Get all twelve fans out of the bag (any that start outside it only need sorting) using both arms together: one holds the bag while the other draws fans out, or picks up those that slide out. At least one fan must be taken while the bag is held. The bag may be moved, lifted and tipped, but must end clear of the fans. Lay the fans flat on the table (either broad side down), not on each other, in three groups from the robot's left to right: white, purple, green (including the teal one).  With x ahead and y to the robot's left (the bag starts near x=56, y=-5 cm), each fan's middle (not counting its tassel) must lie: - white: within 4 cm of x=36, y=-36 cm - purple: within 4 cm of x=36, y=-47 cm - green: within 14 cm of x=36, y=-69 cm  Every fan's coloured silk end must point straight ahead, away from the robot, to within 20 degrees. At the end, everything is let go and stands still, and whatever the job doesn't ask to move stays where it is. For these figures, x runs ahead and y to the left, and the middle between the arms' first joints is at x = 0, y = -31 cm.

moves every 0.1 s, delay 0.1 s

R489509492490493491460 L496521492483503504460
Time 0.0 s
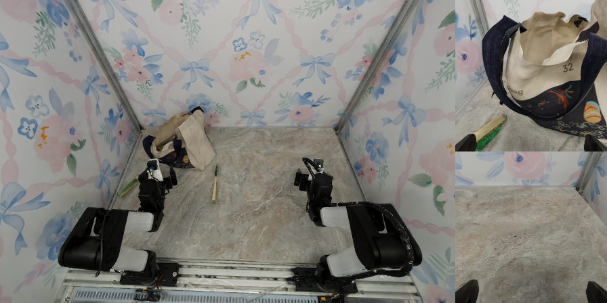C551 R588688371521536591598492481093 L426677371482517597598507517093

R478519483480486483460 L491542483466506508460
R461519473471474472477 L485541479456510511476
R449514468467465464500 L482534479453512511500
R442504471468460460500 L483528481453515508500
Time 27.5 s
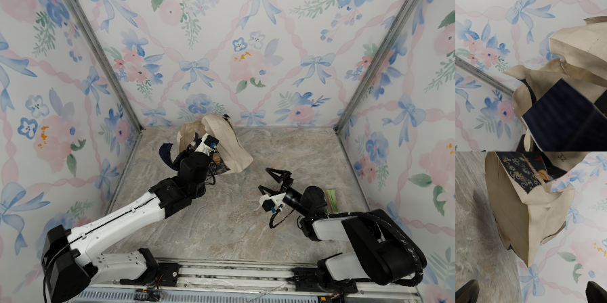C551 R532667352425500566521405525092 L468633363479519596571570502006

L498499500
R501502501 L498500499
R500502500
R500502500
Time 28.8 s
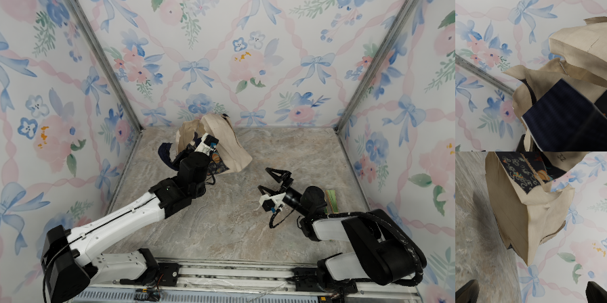C551 R532667352425500566522406525092 L467632363478518596570571503006

hold
R491505510499502501500
R481508519498504503500
R468510530497505504500
R462506536498506505500
R465499537500505504500
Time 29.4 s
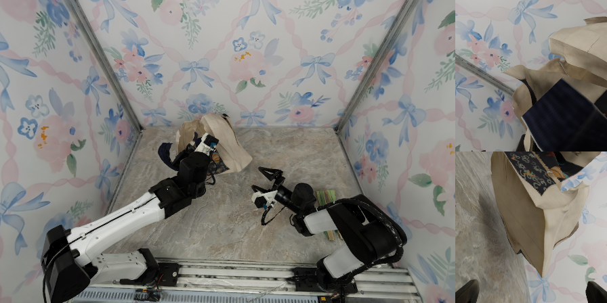C551 R524672357425504566522407530092 L467632363478518596570571503006

R469497534500504502500
R473497532501504501500
R472501530
R473500526500502500500
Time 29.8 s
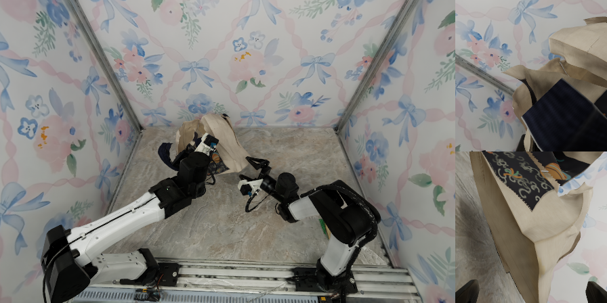C551 R513670368426500567526407528092 L467632363478518596570571503006

R476494524501501501500
R486495515
R493500509
R498508503
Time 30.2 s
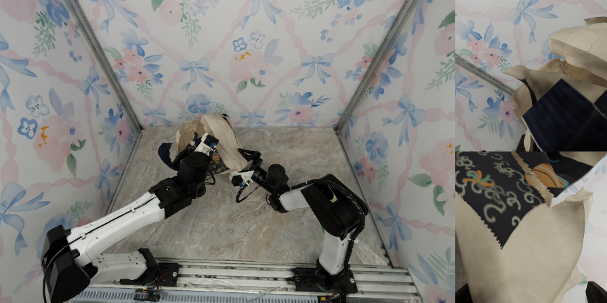C551 R507666375426497567527407525092 L467632363478518596570571503006

R498508502
R498508502499501499460
R498507502499501499460
R499503502500501500460 L501502500
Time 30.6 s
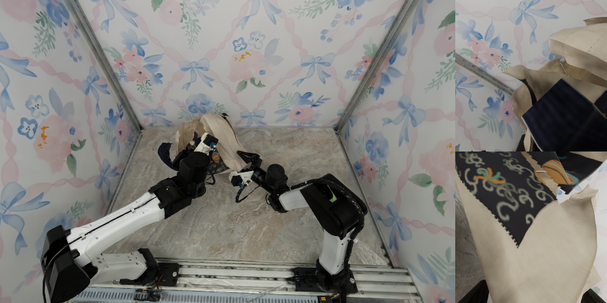C551 R506668375426498567527407527068 L467632363478517596571571504006

R500501502501501500460 L501503501
R500501501501501500460 L501502501
R500501501501501500460 L501502501
L501502501
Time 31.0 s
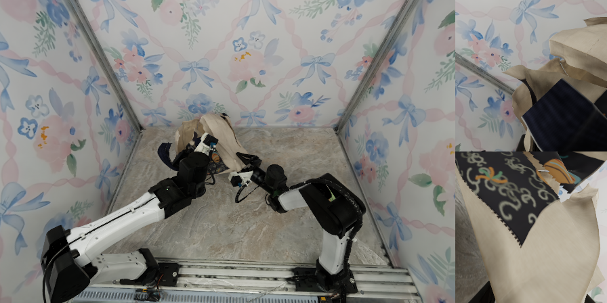C551 R506668375426498567527408527061 L467632363478517596570571504006

L501502501
L501502501
R501499502 L501502501
L501502501
L501502501
L501502500
L502502500
L501502500
L501502501
L501502501
L502502500
L502502500499501500540
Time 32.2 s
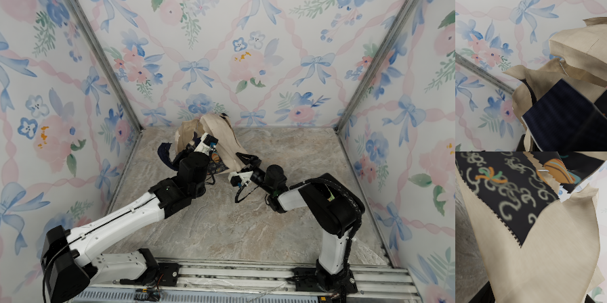C551 R506668375426498567527408527061 L467632363478517596570571504006

L501501500499501500540
R501497500 L500503500498500502540
R499487497502498503490 L499508499496500505516
R499487497502498503490 L499509499495500506509
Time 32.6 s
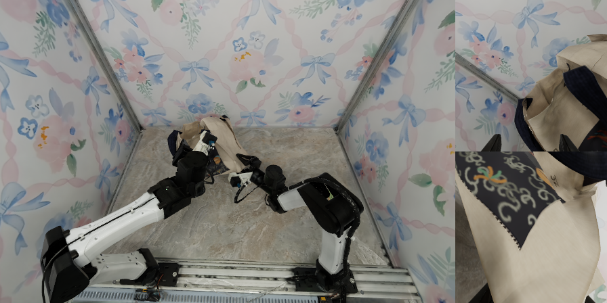C551 R507672376428502569524407528061 L468630363479515597574567505054

R499488497502498503490 L498510499495500506500
R498488497502498503490 L498509499496500505500
R498488497502498503490 L499508500497500504500
R498488497502498503490 L500506500498500503500
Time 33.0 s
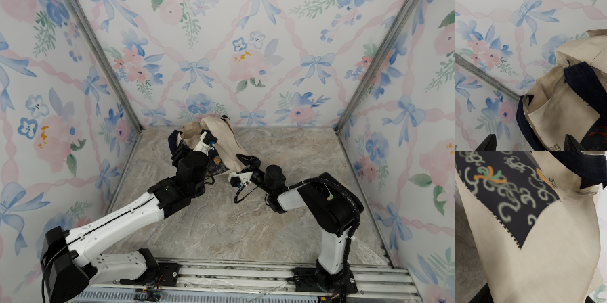C551 R507672376428502569524407528061 L467631363479517596572569504059

R499489498502498503490 L500504500498500503500
R499489498502499503490 L500503500
R499489498502499503490 L500503485497500503500
R499489498502499503490 L500501470496501504500
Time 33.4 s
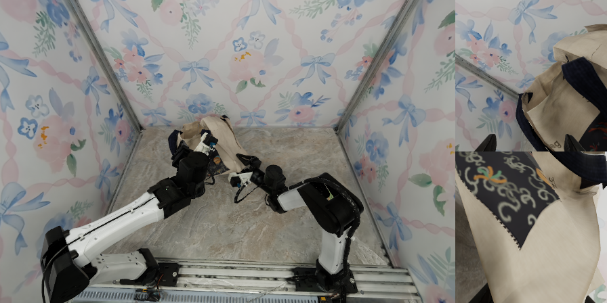C551 R507672376428502569524407528061 L467632363479518596571571502059

R500490498502499503490 L489501460492509501500
R500491499502499502490 L472500457490516497500
R505499496488498505490 L442503476491513494500
R509507492474497507490 L426515496491509495500
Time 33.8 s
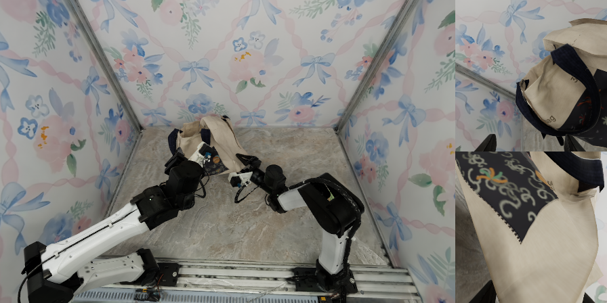C551 R506671375426501568526408530061 L463630352489524597571570491059

R516512486459495511490 L424528510487513499500
R522522482449495512490 L434533513483523500500
R522531481445494511490 L450538510481539498500
R518540479443493510490 L464541507481552494500
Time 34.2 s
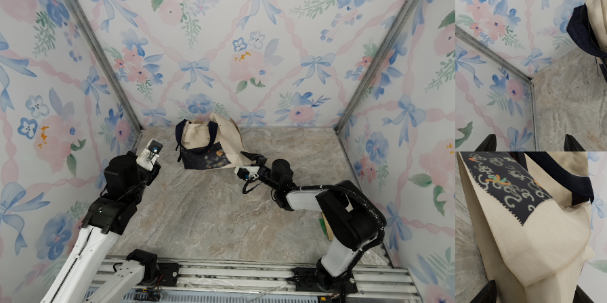C551 R511664372424508564537424553059 L427633354484533593574566489059

R511546478442492509490 L471526508486545494500
R506550477441491509490 L469508508492533495500
R502552476438491508460 L488494504500525496500
R501557472435490507460 L516490500504520498500
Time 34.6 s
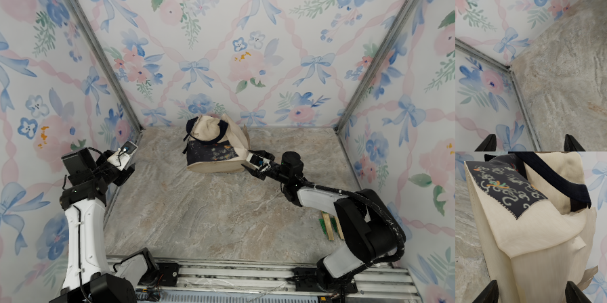C551 R517662372420515558546453575056 L408644358506553585573556460059

R500559466434490504460 L524488497506515499500
R501561461435491501490 L515490498505509499500
R500557455436491498490 L510492499503506500500
R500556452435491496490 L508494499503504500500
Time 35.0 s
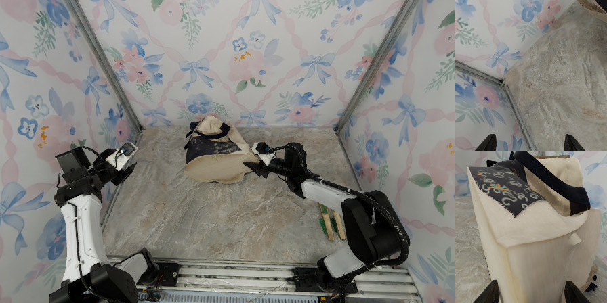C551 R518661371416524549547484587055 L411643358517550585568556453059

R499553450434491495490 L506495499502503500500
R501550450434492495490 L504496499
R503547450435494495490 L502498500
R505543450437495495490
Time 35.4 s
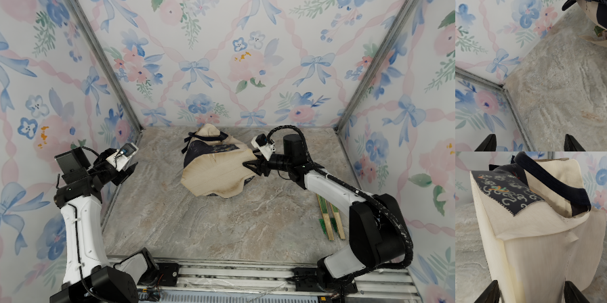C551 R517659367414536536543513590054 L413641358520549585566557452059

R505538450441496494490
R506533452444498493490
R507530452445498493490
R507527452446498493490
